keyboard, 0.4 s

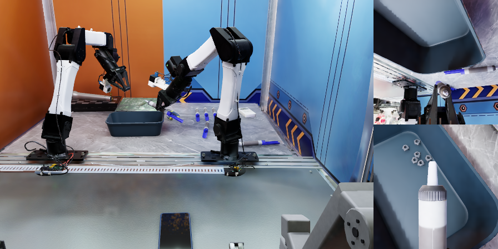R -115 372 1250, -59 74 32, 47 -1 88, 18. L -269 301 1308, 59 77 -27, 43 -2 90, 24. Camera 491, 0 34 94, 100 0 0

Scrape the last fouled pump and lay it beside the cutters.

R> d23 f9 w50 k2 e12 l3 x18 L> a34 f8 w20 i7 e1 j15 x24
